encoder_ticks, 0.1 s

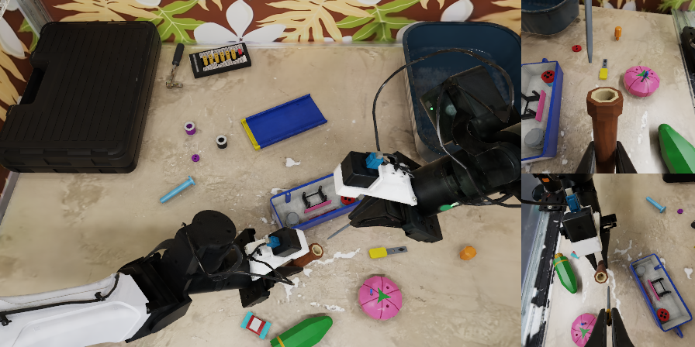R joints 25 81 71 -63 -39 -59, 220 -85 203, -7 66 -75, 100 3 -7, 5. L joints -47 81 23 27 23 15, 191 1 81, 23 -83 -50, -96 -26 0, 18. Camera 18 24 703, 47 5 -88, 3 -100 -4
2330,2965,2855,1334,1608,1377,5,1514,2974,2307,2351,2313,2214,18

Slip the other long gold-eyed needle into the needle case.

2345,2964,2849,1335,1585,1384,0,1514,2974,2307,2351,2313,2214,5
